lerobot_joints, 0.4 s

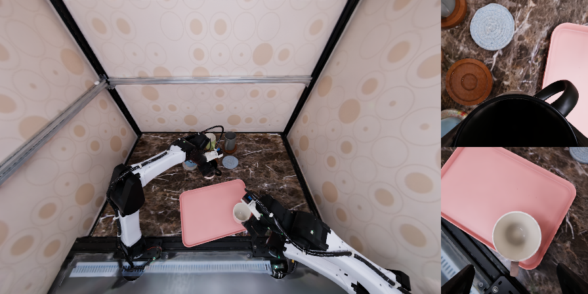R joints 55 30 41 -68 5 9, 99 -190 160, 38 40 -84, 70 -71 -2, 95. L joints -37 115 97 -51 12 28, 356 -6 130, 17 -39 -90, -92 -40 0, 87. Camera -61 -58 798, 64 -1 -77, -1 -100 0
{"right_j1.pos": 54.6, "right_j2.pos": 29.6, "right_j3.pos": 40.8, "right_j4.pos": -68.0, "right_j5.pos": 4.8, "right_j6.pos": 8.8, "right_grip.pos": 99, "left_j1.pos": -36.6, "left_j2.pos": 114.9, "left_j3.pos": 97.4, "left_j4.pos": -50.8, "left_j5.pos": 12.3, "left_j6.pos": 27.5, "left_grip.pos": 92}

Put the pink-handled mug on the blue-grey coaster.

{"right_j1.pos": 55.6, "right_j2.pos": 30.2, "right_j3.pos": 38.2, "right_j4.pos": -69.3, "right_j5.pos": 5.7, "right_j6.pos": 10.6, "right_grip.pos": 100, "left_j1.pos": -35.1, "left_j2.pos": 114.8, "left_j3.pos": 101.3, "left_j4.pos": -51.4, "left_j5.pos": 13.5, "left_j6.pos": 26.9, "left_grip.pos": 75}
